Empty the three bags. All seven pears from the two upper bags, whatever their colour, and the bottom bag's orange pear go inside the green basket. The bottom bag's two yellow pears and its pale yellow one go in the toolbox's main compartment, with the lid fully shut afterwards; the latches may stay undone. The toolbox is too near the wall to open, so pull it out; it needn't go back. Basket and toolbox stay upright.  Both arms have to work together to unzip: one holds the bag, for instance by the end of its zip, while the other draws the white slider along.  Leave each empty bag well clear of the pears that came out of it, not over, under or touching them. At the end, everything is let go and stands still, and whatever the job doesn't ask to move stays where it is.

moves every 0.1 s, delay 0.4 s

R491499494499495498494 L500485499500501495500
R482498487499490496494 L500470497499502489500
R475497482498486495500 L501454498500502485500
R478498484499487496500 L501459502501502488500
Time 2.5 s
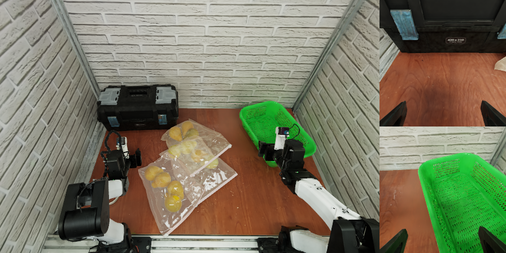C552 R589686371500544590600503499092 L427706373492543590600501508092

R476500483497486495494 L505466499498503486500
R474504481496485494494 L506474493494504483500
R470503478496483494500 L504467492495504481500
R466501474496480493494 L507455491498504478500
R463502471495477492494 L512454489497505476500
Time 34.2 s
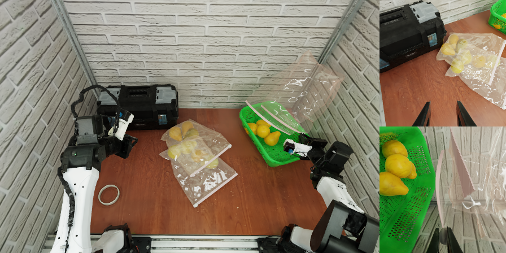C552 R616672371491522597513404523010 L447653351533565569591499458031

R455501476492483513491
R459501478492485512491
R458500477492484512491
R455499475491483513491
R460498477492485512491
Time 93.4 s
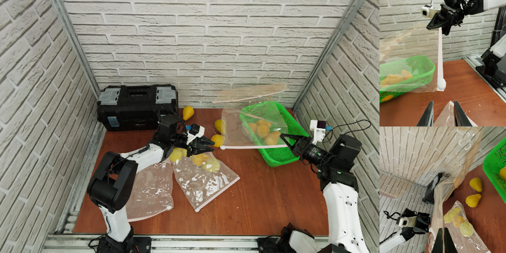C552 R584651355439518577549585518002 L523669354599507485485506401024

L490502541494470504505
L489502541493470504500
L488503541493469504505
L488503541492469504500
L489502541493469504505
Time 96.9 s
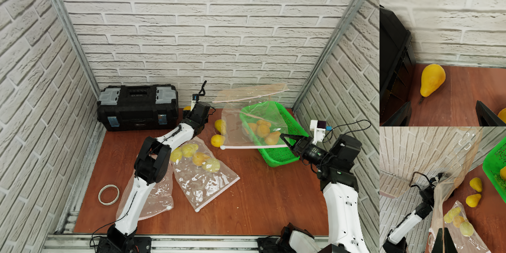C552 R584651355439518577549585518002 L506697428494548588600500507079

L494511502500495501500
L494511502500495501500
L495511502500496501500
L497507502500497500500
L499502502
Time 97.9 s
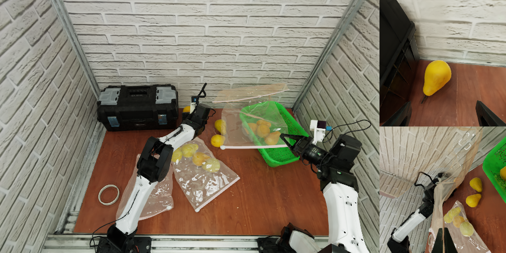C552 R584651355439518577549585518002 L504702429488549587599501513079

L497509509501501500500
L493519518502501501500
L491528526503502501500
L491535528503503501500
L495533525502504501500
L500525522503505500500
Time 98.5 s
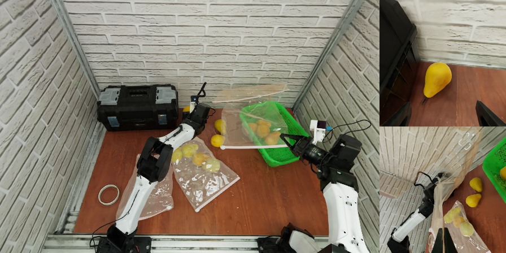C552 R584651355439518577549585518002 L503702430488548587599500514079

L501519520503504500500
L500518519502504499500
L499517520502503500500
L499518519501503500500
L499518519500503501500
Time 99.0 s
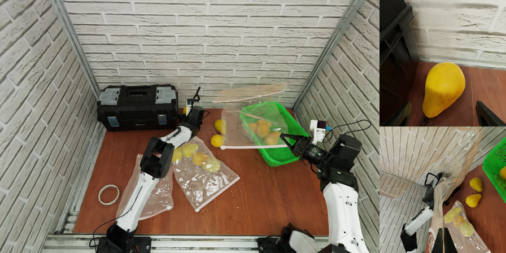C552 R584651355439518577549585518002 L499715439487547587599502514079

L502518517498504501500
L504515509497504502460
L505513501496504502460
L504513496495504503476
L505512496496504503486
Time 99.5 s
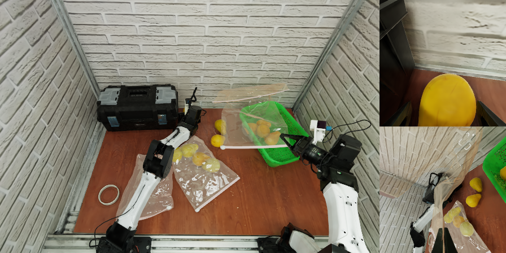C552 R584651355439518577549585518002 L497720448487543589599499515079

L505512496496504503486
L505512496496504502486
L509501489496503502490
L512489482496503502490
L518478473493502501490
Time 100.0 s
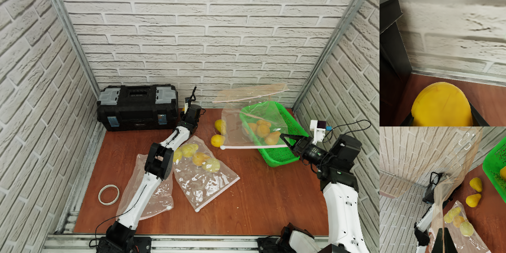C552 R584651355439518577549585518002 L497721450488542590599498514051

L523469468491502500490
L532462464489501498490
L535456463488500497490
L523456475493498496490
L510460487498497496490
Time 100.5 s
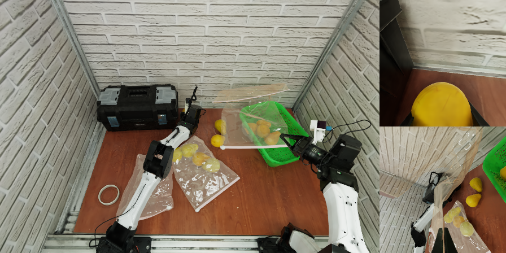C552 R584651355439518577549585518002 L498720446488547588599502512051

L499484492499496498490
L492492496499496499490
L494486500502496498490
L495484501503497498490
L496480502504497498490
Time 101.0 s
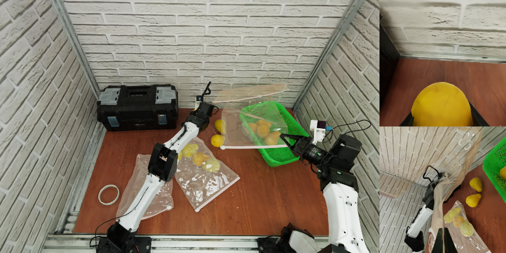C552 R584651355439518577549585518002 L511711436493557582600502508051

L497480503504498498490
L499478504505498498490
L500483503504499498490
L501490503
L502497502
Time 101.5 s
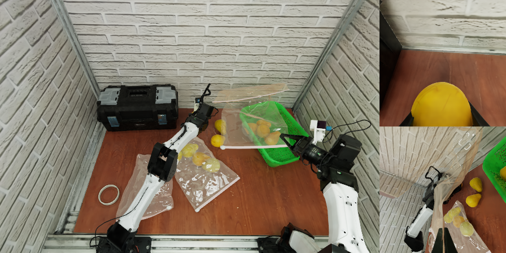C552 R584651355439518577549585518002 L509714434490560579599503510051

L501502501
L501504501
L501504500
L501504500
L501504500
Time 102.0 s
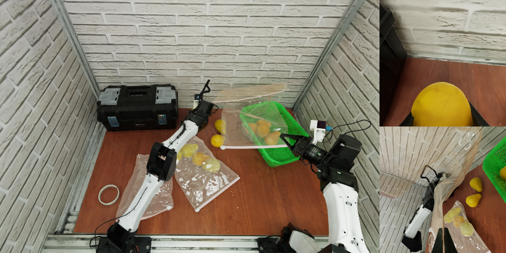C552 R584651355439518577549585518002 L509708435490557582599501511051

L500505500
L500504500
L500505500
L500504500
L508515491498502501490
L515525483496503501490
L519529478495503501490
L521521479497503499490
L526512482501503497490
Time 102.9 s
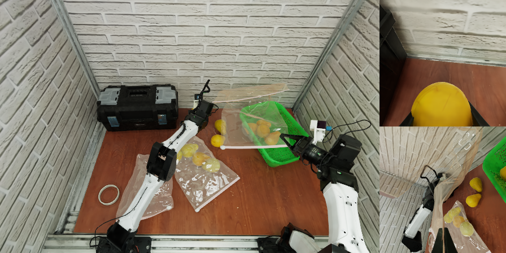C552 R584651355439518577549585518002 L509708435490556582599500511051

L520509487502502497490
L514516489501502498490
L509515491499502499528
L507513491498502499528
L506512491496502500519
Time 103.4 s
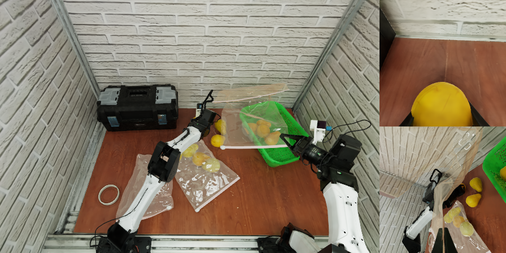C552 R584651355439518577549585518002 L512720429490560579599503510051

L507507493497502499500
L507505494498502499500
L507505494498502499500
L505487485
L502469477
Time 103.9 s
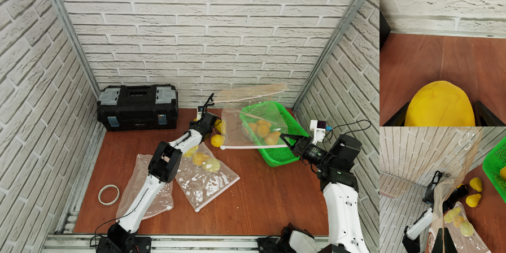C552 R584651355439518577549585518002 L513723428491559580599502510078

L497445472501506498500
L493426473504510496500
L490418477508515494493
L492419480510520493493
L493435481511524493490
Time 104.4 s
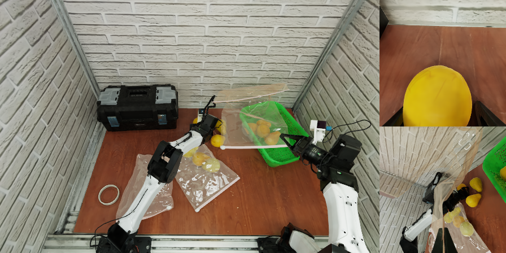C552 R584651355439518577549585518002 L514723423492562578600503508078

L494449481510525493494
L499461479510527494492
L505466477510528494494
L508465476511529493492
L508462475512529492494
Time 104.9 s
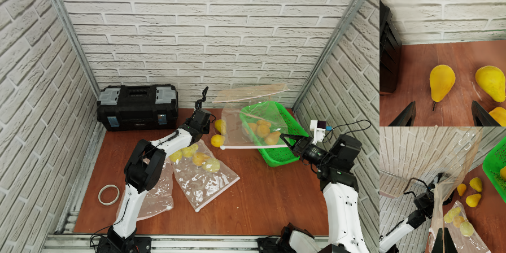C552 R584651355439518577549585518002 L510697409512558581599495488067

L508460475513529492492
L508460473513529492494
L509462472513530492492
L509466470512530492494
L509469469512530493492
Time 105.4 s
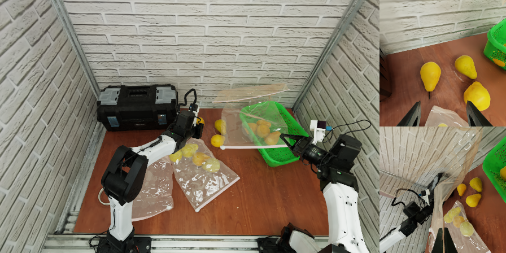C552 R584651355439518577549585518002 L509688398541551576590489458054

L510472467512530493494
L511474466512530492494
L510475465513530492500
L510477465513530492495
L511478464513530492500
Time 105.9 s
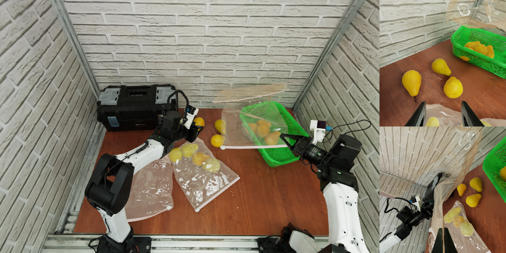C552 R584651355439518577549585518002 L510678388568539562571486431041

L511479463513530492494
L511481462513530492500
L510483462513529491494
L509485462512529491500
L508488463512528492495
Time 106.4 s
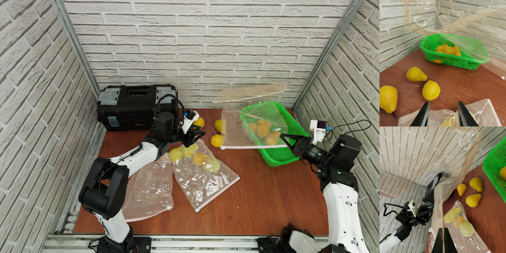C552 R584651355439518577549585518002 L514673376588527538543487411033

L508491467511526493500
L506495473509522494500
L507501479507518495500
L508505485505514496500
L508507489504512497500
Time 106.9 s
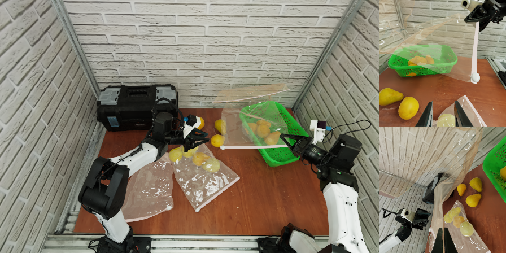C552 R584651355439518577549585518002 L518668363598515510511495401024

L509506490504510497500
L508505492504509497500
L507504493505509497500
L507505493504508498500
L505505495504507498500
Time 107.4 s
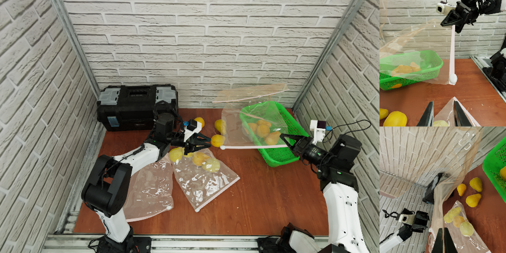C552 R584651355439518577549585518002 L520668357599510494494500400024

L504502498503505498500
L502501500503504498500
L502501501503503499500
L502501501502503499500
L502502501502503499500
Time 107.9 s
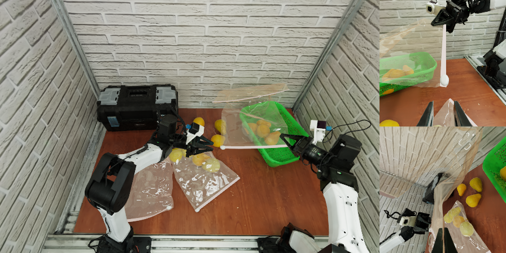C552 R584651355439518577549585518002 L522669354599509487487502401024

L501502501
hold
hold
hold
hold
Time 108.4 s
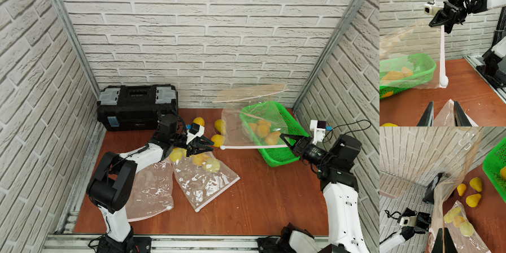C552 R584651355439518577549585518002 L522670354598508485484503401024

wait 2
L509499499
L516497498
L518496498
L517497499
L514499502499496501500
L512501504498496501500
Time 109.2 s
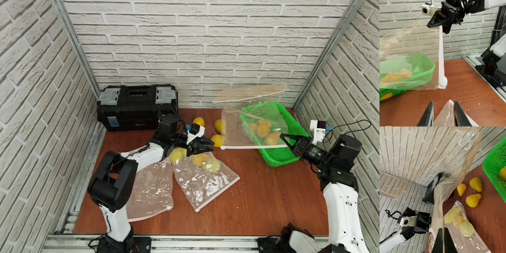C552 R584651355439518577549585518002 L524669353598508483482505402024

L509501504498496501500
L508501504498497501500
L508500504499497500500
L510500503
L511501502499497500500
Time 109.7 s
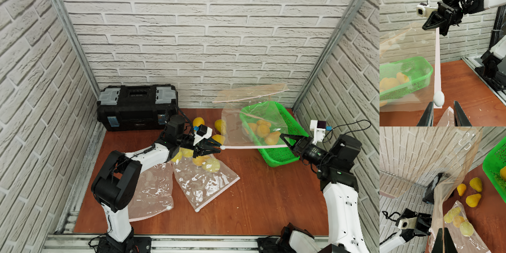C552 R584651355439518577549585518002 L530669351598508481481506402024

L509500503499497500500
L505499504499497500500
L503498505499497500500
L501499505499497501476
L501499504499497501476
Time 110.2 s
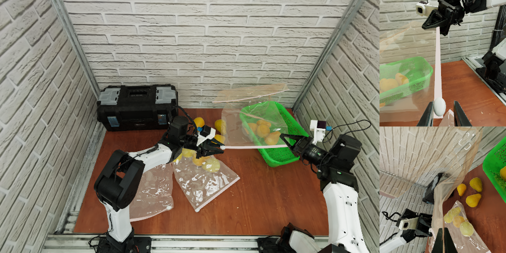C552 R584651355439518577549585518002 L533669351598508481481505402024

L501500503499498501491
L501500503499498501491
L501500502499498501491
hold
hold
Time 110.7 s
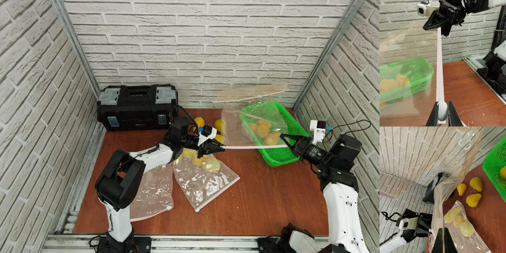C552 R584651355439518577548586518002 L533669352598508482482506402010

hold
hold
hold
hold
R499499500500499500540
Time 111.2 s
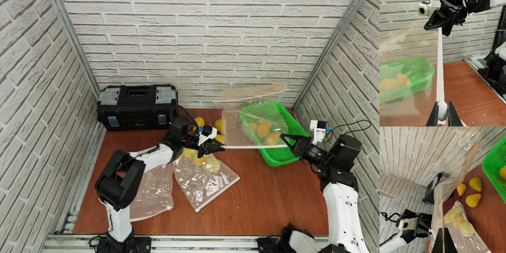C552 R584651355440518578549586518002 L534669352598508483483506402010

R499499500500499500540
R499499499500499500534
R500499500500499500510 L499497498
R500499500500500500505 L499496498502502498491
L499496497502502498491
L499496497502502498491
L499497497502502498491
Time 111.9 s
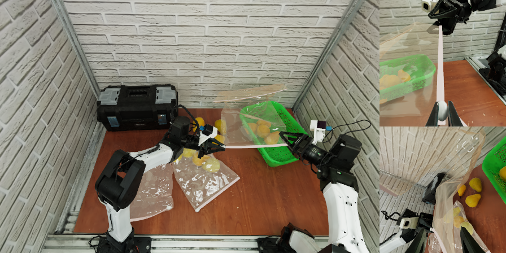C552 R584651355439518577549585518047 L534670353598509485485503401010

L485494497503498499491
L471491497504494501491
L459488494504491502491
L464488498504491502491
L465492499504490503491
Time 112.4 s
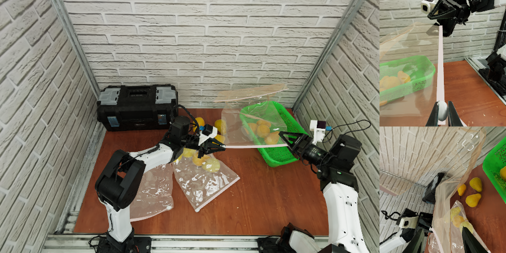C552 R584651355439518577549585519049 L534669352598509485484504401010

L464498499503489505491
R502503501 L455496501503487506491
R494509513497500496507 L455494503503485507491
R487515524496499491507 L459498502502485508491
R482519533496498487500 L462505502499484509491
